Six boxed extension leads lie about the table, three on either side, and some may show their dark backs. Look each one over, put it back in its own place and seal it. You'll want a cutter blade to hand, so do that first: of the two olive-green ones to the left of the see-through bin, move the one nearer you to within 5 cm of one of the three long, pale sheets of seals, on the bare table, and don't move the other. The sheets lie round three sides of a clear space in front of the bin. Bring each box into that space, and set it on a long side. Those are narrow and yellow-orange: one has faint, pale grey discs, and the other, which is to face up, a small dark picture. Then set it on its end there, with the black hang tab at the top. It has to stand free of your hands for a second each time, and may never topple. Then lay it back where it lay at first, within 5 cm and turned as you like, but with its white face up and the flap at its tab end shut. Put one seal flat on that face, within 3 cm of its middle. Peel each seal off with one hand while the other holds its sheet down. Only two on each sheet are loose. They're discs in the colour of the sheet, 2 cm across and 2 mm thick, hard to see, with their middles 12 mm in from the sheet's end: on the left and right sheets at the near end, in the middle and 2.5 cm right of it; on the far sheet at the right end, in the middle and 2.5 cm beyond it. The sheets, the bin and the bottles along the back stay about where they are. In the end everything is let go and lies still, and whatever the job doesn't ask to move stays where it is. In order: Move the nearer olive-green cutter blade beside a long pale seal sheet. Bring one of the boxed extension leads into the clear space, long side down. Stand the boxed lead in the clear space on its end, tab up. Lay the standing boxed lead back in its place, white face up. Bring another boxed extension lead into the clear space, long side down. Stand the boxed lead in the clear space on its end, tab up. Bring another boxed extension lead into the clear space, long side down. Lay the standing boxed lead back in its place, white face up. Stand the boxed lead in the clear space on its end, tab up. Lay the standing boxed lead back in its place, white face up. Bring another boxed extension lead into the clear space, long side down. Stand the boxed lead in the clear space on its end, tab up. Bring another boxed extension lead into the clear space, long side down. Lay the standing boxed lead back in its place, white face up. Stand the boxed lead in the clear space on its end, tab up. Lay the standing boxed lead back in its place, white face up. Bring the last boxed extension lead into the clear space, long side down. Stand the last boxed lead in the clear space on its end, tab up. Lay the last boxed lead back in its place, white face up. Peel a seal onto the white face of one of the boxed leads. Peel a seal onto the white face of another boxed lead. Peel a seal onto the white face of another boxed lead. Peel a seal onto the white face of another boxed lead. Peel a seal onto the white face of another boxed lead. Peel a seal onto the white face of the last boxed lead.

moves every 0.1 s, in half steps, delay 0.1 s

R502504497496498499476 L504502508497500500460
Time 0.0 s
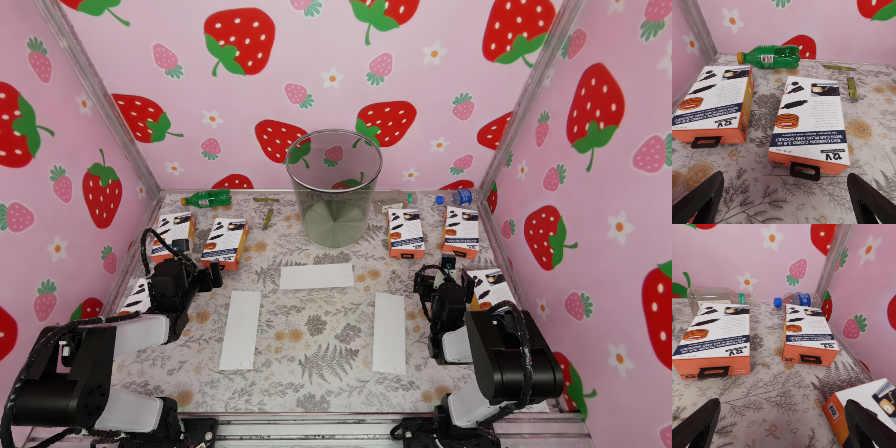C551 R571698371526525593596487476096 L405698378493544590600499508095

R506508492493498500476 L509504514494500501460
R511530478476490502487 L525514536483500500468
R516544462462486504500 L538516559476498499489
R521560438445478506500 L559520582466496499494
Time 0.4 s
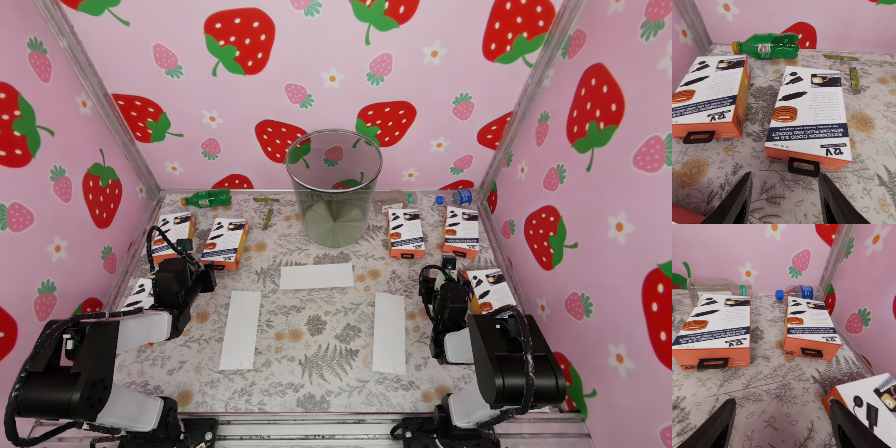C551 R572700370525531592597487479073 L407702380494550587600500507049

R514578421433472510500 L566534585454494501500
R515572414432468511500 L574538591452494501500
R515556414435468514500 L576536589450496503500
R519534412439468514500 L576528592458496503500
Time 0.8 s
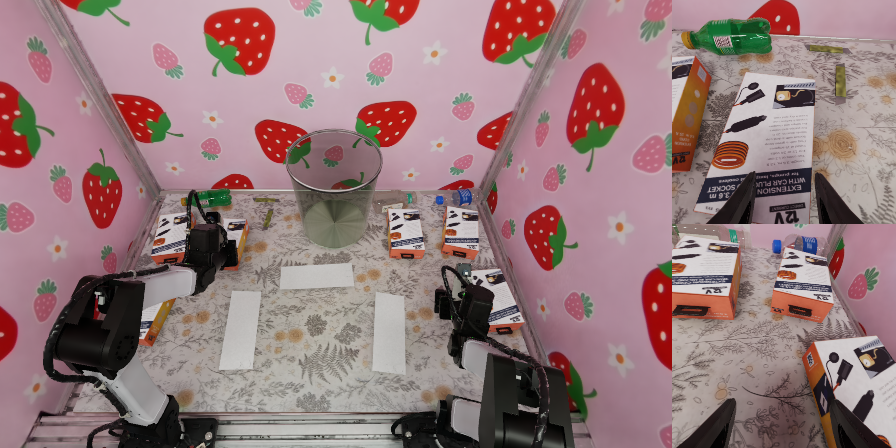C551 R580707359519554582598485487073 L420704397496564577600500505046

R521522408442470514500 L576522592462496504500
R522512401444470515500 L572530587466498502500
R522506394442470517500 L568540583469498502500
R534492398448474513500 L549552574472498501500
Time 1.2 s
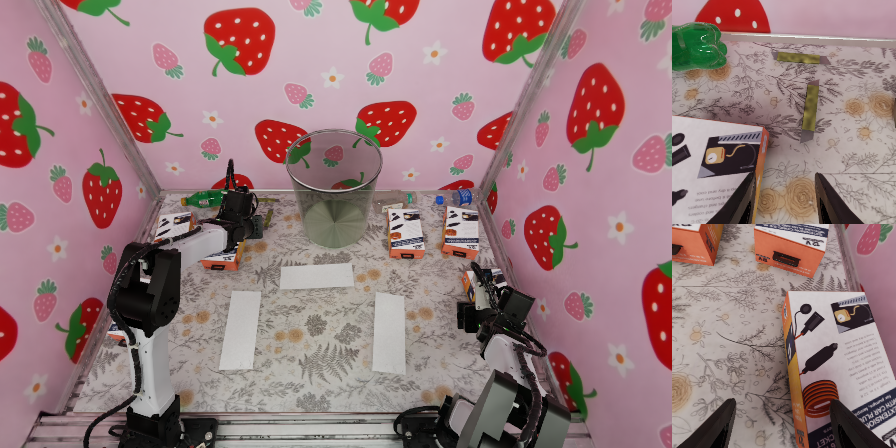C551 R590707346512574566599488496073 L435706417497574568600501503046

R545484406453476510500 L536558572474500501500
R549496424460480510500 L518552563481500498500
R552510441464484511500 L507540558487498498500
R528518463475486514500 L500534533490498497500
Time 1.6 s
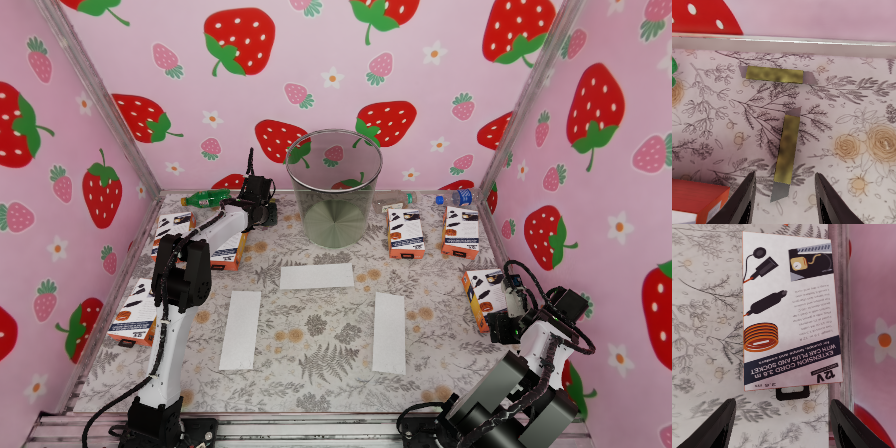C551 R604704334509586550599488502073 L442714432498579562600500503046

R512516477483488512500 L493532520493498500500
R496508485490492510500 L486528502493498500500
R492502491494494508500 L487524500493496500500
R490498493495496506500 L489514502
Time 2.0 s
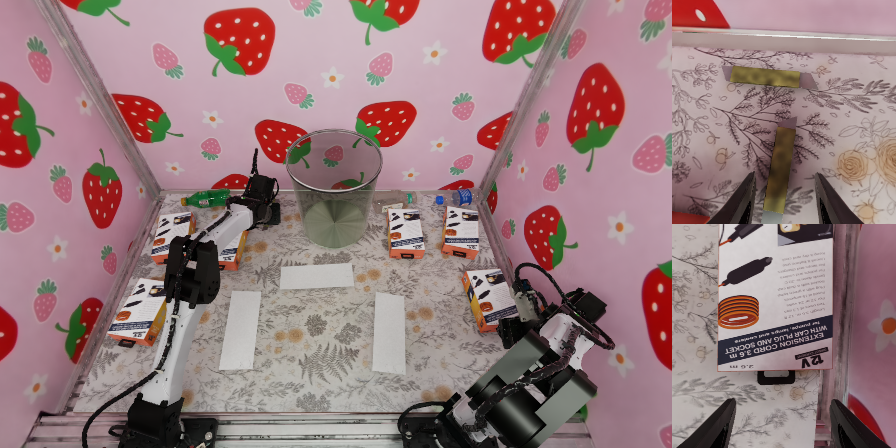C551 R608707331505590543600492506073 L443718435498580559600500503046

R489498494496496505500 L490508503
R491498496496496505500 L490504503
R491498496498498506500 L490500503
R492498497 L490500503
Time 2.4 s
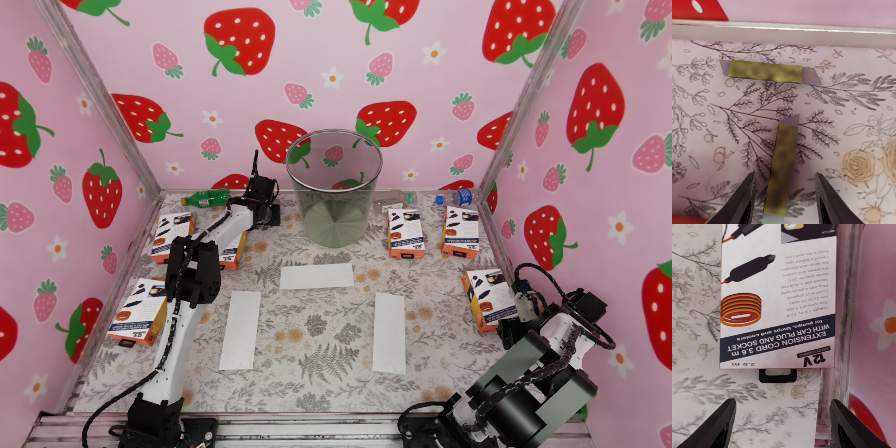C551 R608706331504590543599493507073 L442720435498581558600500503046

R494498498 L490500503
R494500498 L493502502
L497504500
hold
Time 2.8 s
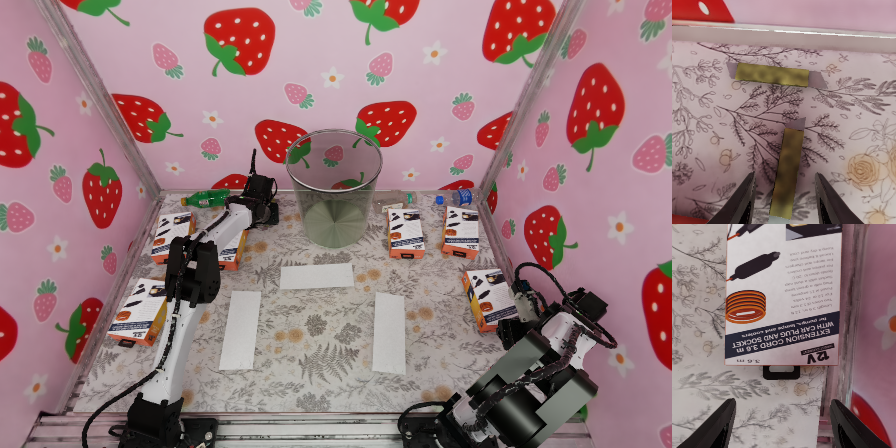C551 R607706330502591541600494508073 L441719436498581558600500504046

hold
hold
hold
L503504500
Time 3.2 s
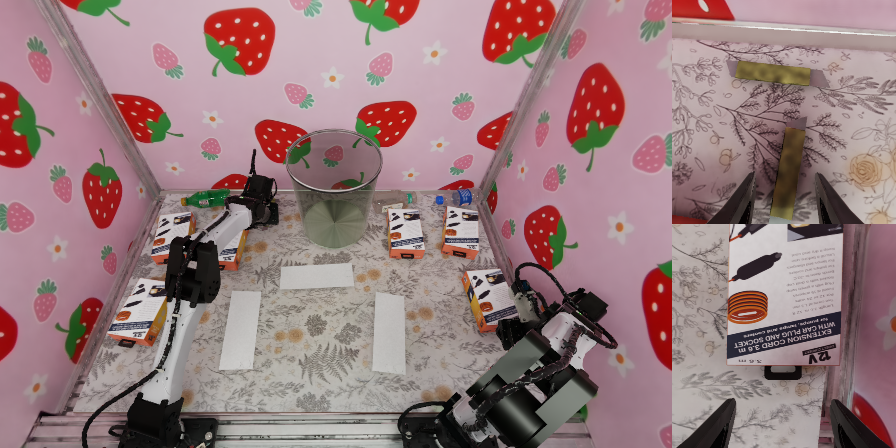C551 R607706330501591542600495508073 L441720436498582558600500504046

L502510497499502502500
L501522496496502502500
L500534493493502502500
L502544491493502502500
L500548490492502504500
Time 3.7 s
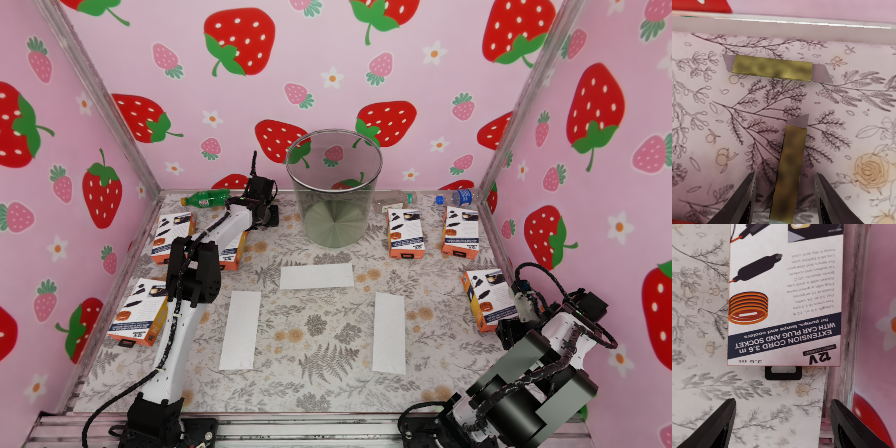C551 R606706331501591542600495508073 L441722435497582557600500504046

L498548489490502503500
L498558486489502504500
L499562484488502503500
L497564480486502505500
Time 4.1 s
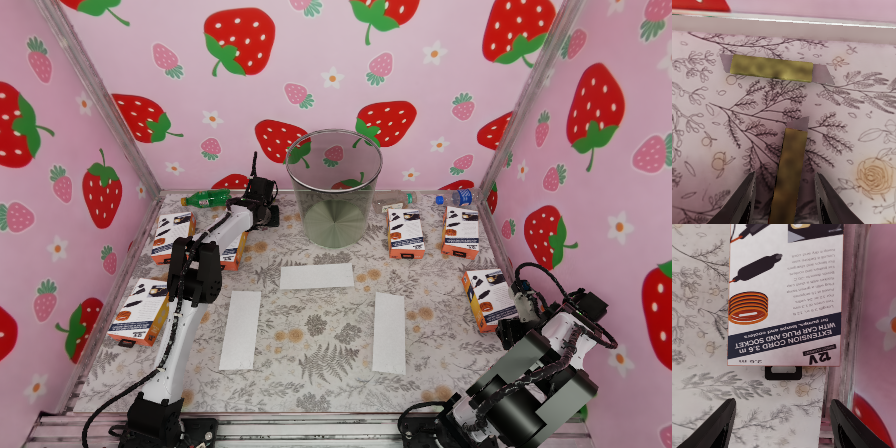C551 R606706331501591542600495508073 L441722436497582558600500505046

L497566478485502504463
L496566475484502505463
L498566473484502505481
L496568472482502504494
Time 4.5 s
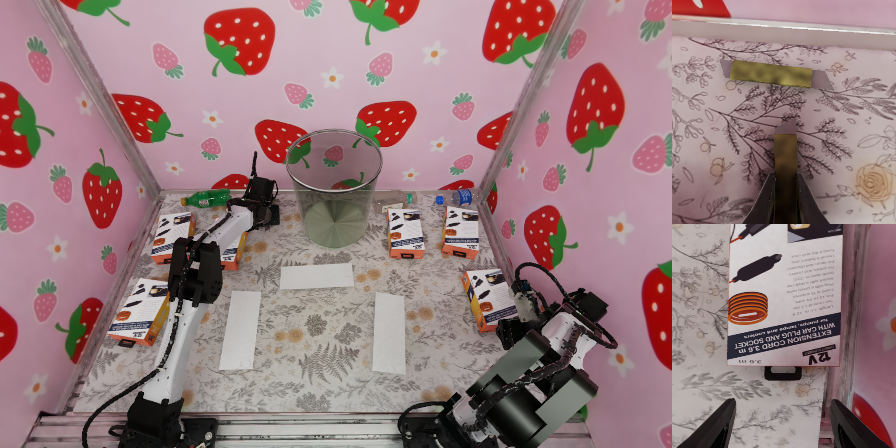C551 R607706331501591542600495508073 L441722437497581559600500505016

L498558473485502504494
L499548474485502504494
L498530479489502504490
L499512482492502501490
L500492487496502502490
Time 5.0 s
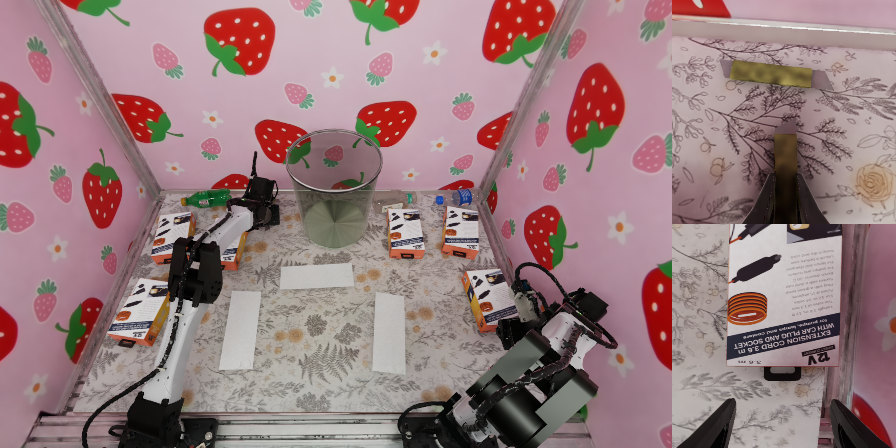C551 R607706331502591542600495508073 L441722437497581559600500505016

L502470491500502500490
L502448487506500499490
L506428482510498497490
L508412449508498496490
L509396424510498497490
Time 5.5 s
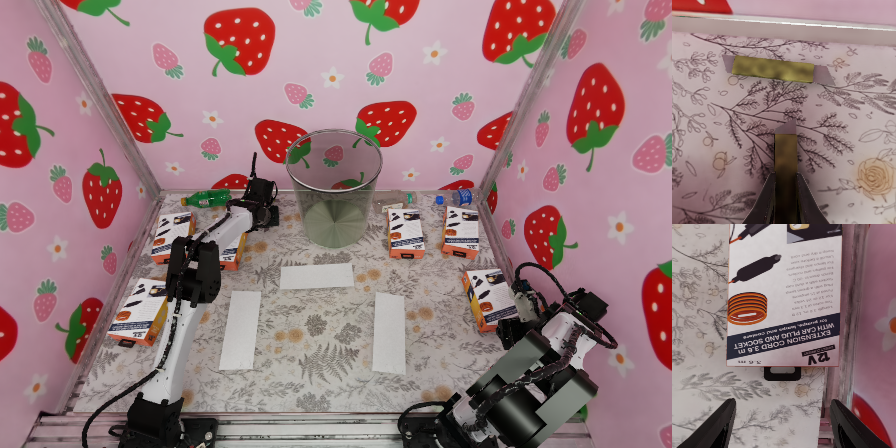C551 R607706331502591542600495508073 L441722435497582558600500505016

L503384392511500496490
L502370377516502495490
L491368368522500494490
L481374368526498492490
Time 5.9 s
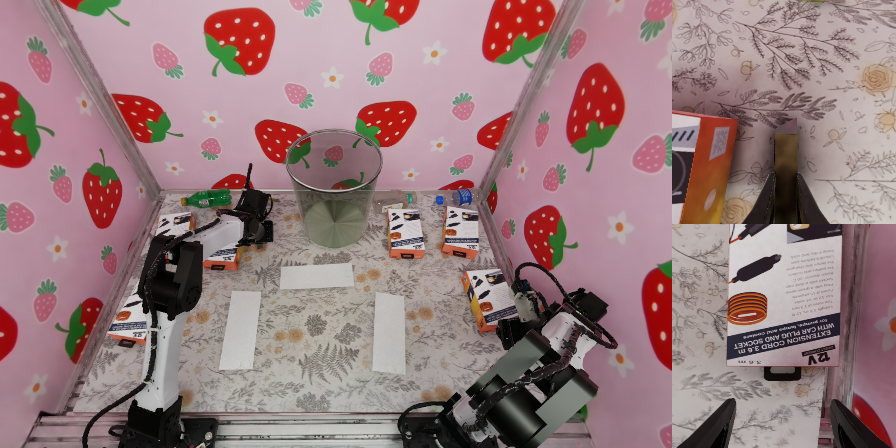C551 R607706331501591542600495508073 L438717412496586550600501505016

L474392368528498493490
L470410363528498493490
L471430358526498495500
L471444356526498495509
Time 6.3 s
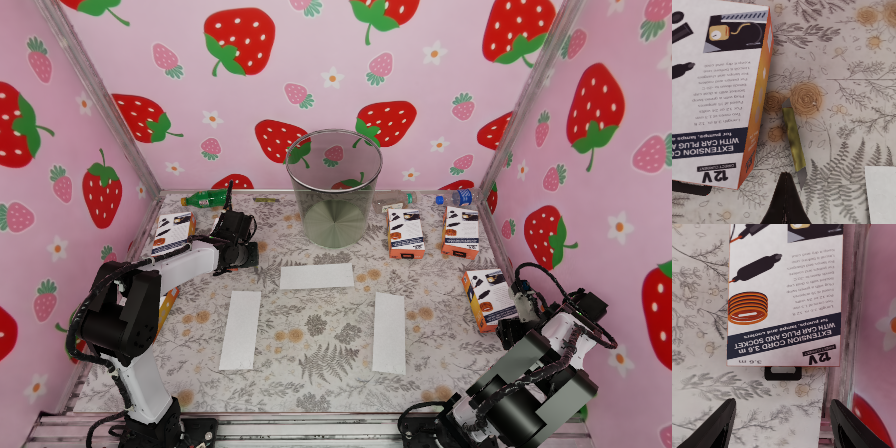C551 R607706331501591542600495508073 L433708385498585552600499505000

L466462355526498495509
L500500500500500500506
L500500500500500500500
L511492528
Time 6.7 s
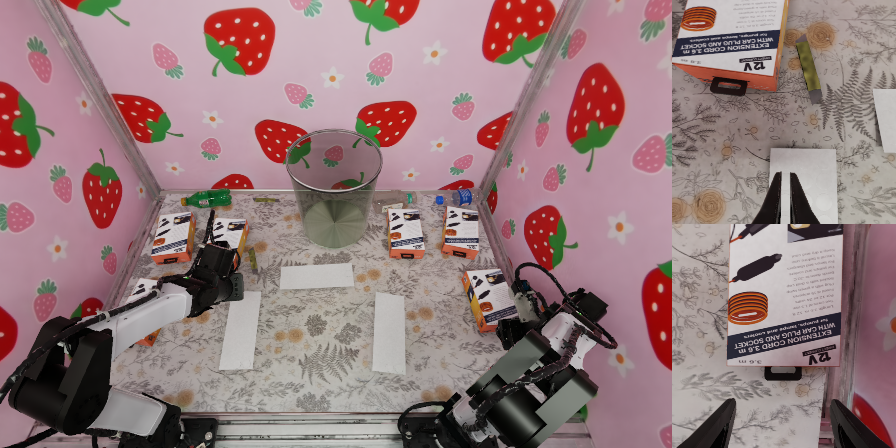C551 R607706331501591542600495508073 L429707367499585553600499504008

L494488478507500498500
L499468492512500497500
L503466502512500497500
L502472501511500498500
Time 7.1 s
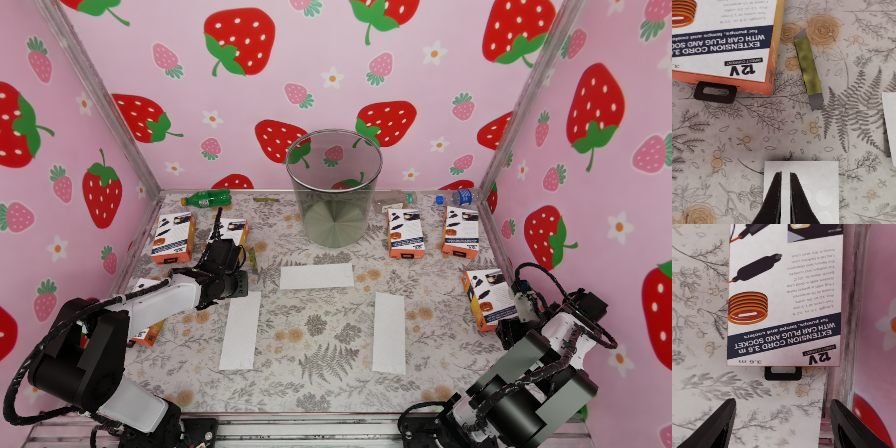C551 R607706331501591542600495508073 L429710367498586551600500504008

L502472501510500497500
L500476503510500497500
L500484503507500498500
L499496502
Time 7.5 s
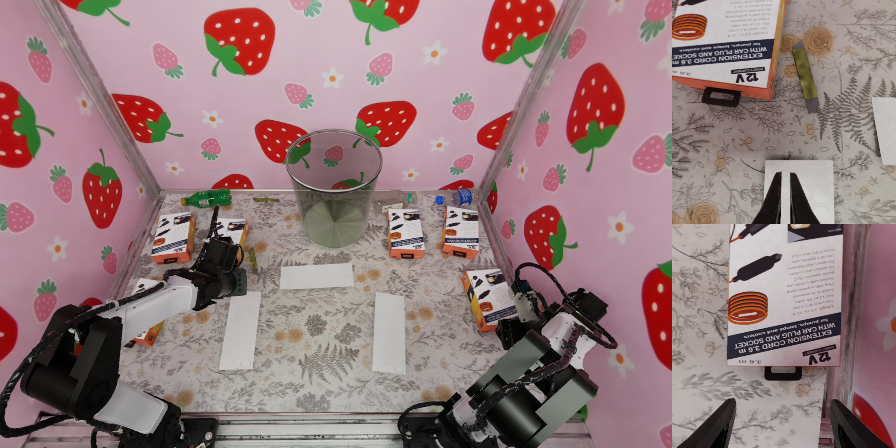C551 R607706331501591542600495508073 L429707367499584554600498504008

L499500502
hold
hold
hold
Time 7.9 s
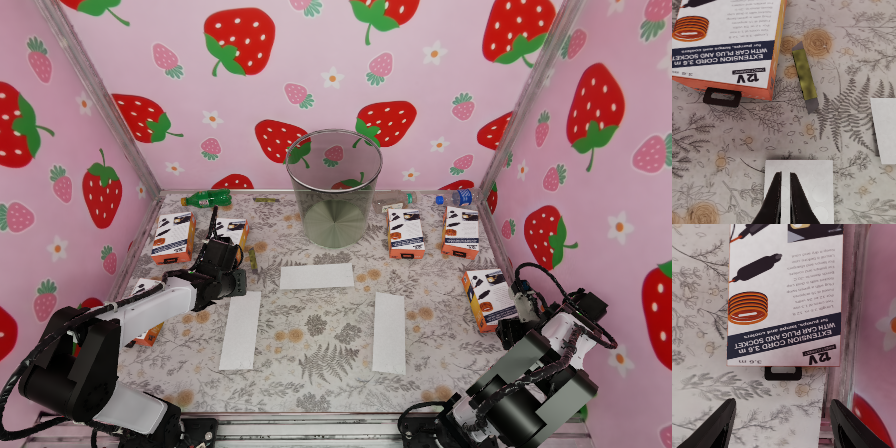C551 R607706331501591542600495508073 L429707367500584554600498504008

hold
hold
hold
L504498508502498501538
L506494515502496501538
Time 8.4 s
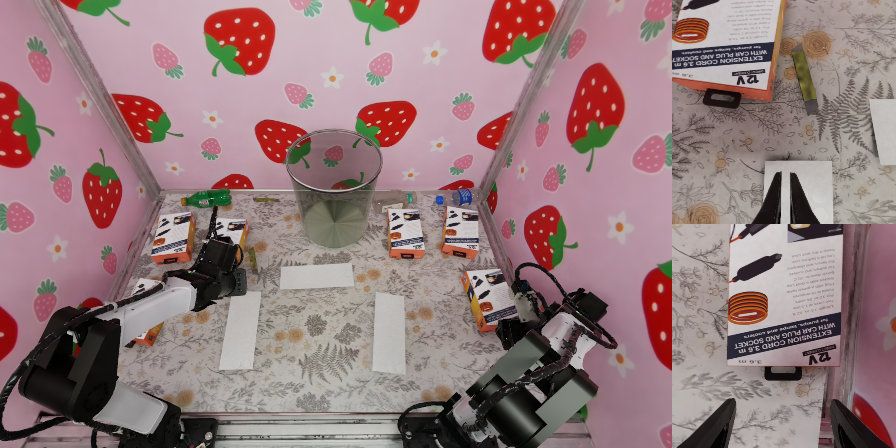C551 R607706331501591542600495508073 L429707368500584555600498504017

L514490545507484500520
L521484576513474500500
L531494608518466499500
L533504622524462498500
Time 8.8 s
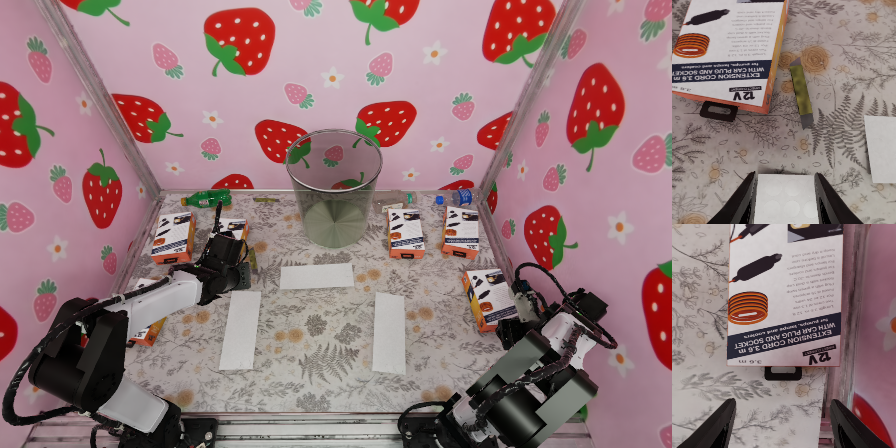C551 R607706331501591542600495508073 L432706374497582557599497510045

L523522610518466499500
L512532591514472501500
L500534560508480503500
L496534539502486504500
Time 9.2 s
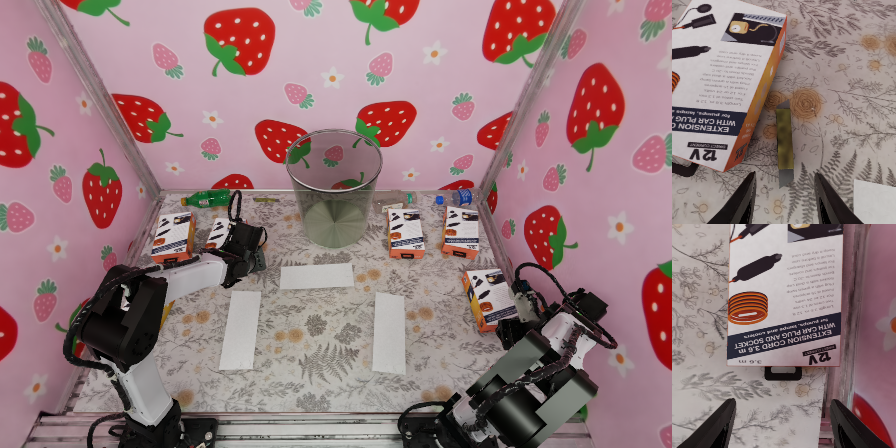C551 R607706331501591542600495508073 L436710388490578561597495523045

L494526521499490504500
L495522516499494504500
L496514512499494504500
L496510512499496504500
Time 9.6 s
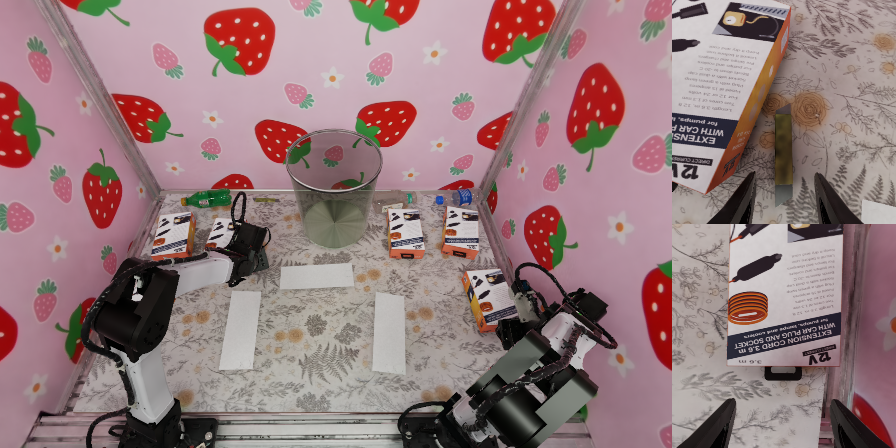C551 R607706331501591542600495508073 L436714390488579561597496525045

L496508512499496504500
L496508512501496506500
L497508510
L497510510
L496508509
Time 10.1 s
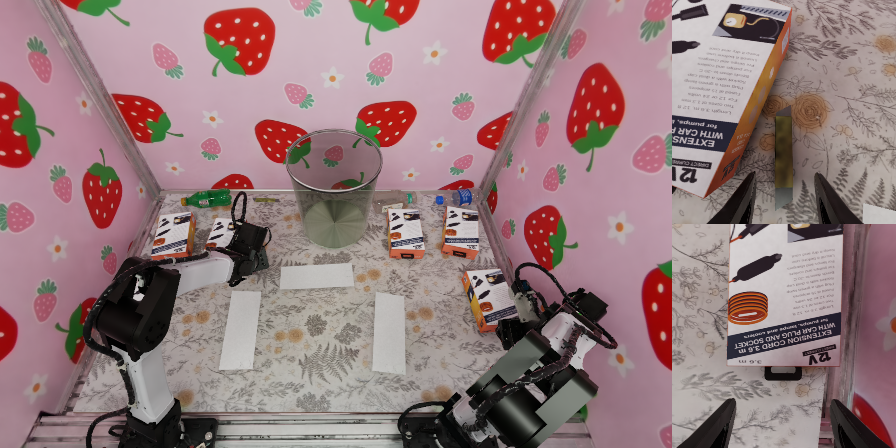C551 R607706331501591542600495508073 L436714391486578561596496526045

L496504505
hold
hold
hold
